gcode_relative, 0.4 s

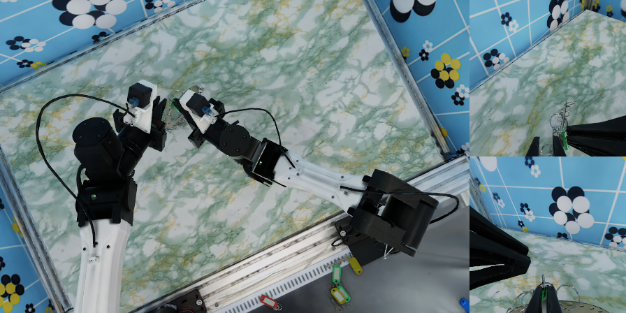R 461 28 176, 86 48 -15, 47 -87 -13, 3. L 475 62 202, 58 -64 -51, -75 -66 -3, 10. Camera 281 -23 815, 4 -2 -100, -42 -91 0

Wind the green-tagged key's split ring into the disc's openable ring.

T1 G91 G1 X-0.6 Y0.0 Z-1.9 A0.0 B0.2 C0.2 S0.0
T2 G91 G1 X2.0 Y-2.5 Z-3.5 A4.0 B3.3 C-0.2 S9.5
